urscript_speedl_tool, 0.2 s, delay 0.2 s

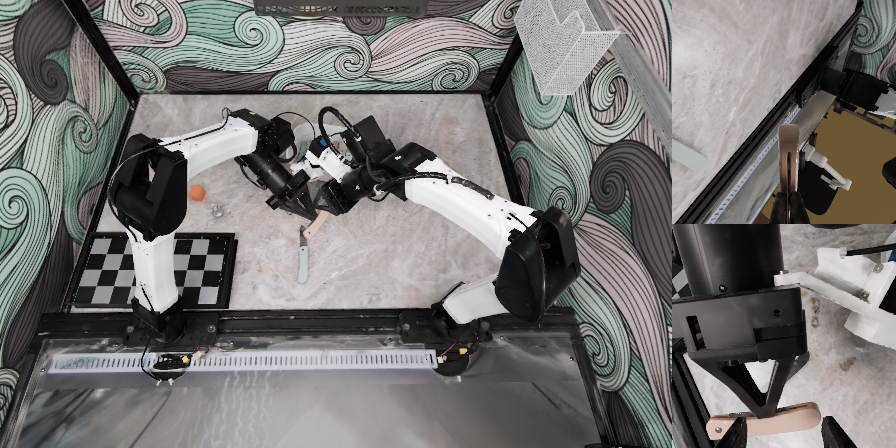R -17 664 413, -62 76 16, 55 29 78, 44. L -46 704 394, 67 53 -53, 58 -81 -8, 1. Camera 847, 1 88 47, 100 -1 0

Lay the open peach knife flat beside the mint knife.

speedl(in_tool([-0.026, 0.044, 0.000, -0.01, -0.03, -2.04]), a=5) # right
rq_move(133) # right
speedl(in_tool([0.005, -0.002, -0.009, -0.02, 0.05, -0.01]), a=5) # left
rq_move(255) # left
